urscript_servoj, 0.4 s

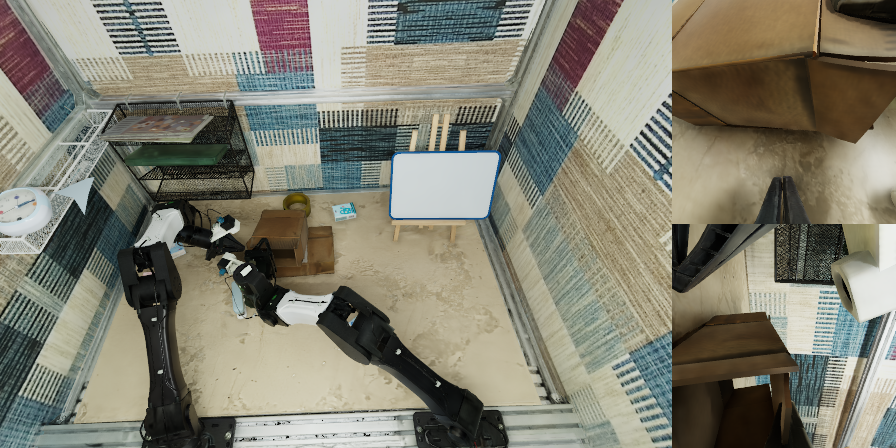R joints 59 149 109 35 57 -86, 454 166 114, 100 2 -7, 7 2 100, 2. L joints 10 146 126 -77 55 101, 484 254 50, 6 -82 -58, -100 -7 0, 0. Camera -108 -48 901, 62 1 -79, -2 -100 -3
servoj([1.0239, 2.6020, 1.9022, 0.6037, 0.9949, -1.5039]) # right
rq_move(250) # right
servoj([0.1773, 2.5543, 2.1922, -1.3423, 0.9569, 1.7634]) # left
rq_move(255) # left

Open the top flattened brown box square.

servoj([1.0387, 2.5747, 1.7566, 0.7522, 0.9584, -1.5250]) # right
rq_move(255) # right
